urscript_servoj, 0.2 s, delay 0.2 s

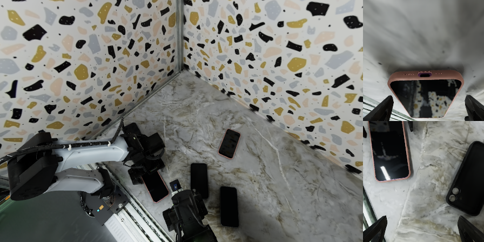R joints 65 93 57 -27 -2 -2, 159 35 79, 19 42 -89, 92 -40 0, 93. L joints -15 76 32 -47 15 -89, 158 215 23, -6 -27 -96, 96 -27 2, 92. Camera 120 2 769, 38 35 -86, 67 -74 0
servoj([1.1327, 1.6219, 0.9893, -0.4663, -0.0370, -0.0284]) # right
rq_move(1) # right
servoj([-0.2604, 1.3302, 0.5667, -0.8122, 0.2702, -1.5551]) # left
rq_move(1) # left

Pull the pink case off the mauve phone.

rq_move(0) # right
servoj([-0.2647, 1.3294, 0.5647, -0.8148, 0.2560, -1.5752]) # left
rq_move(0) # left
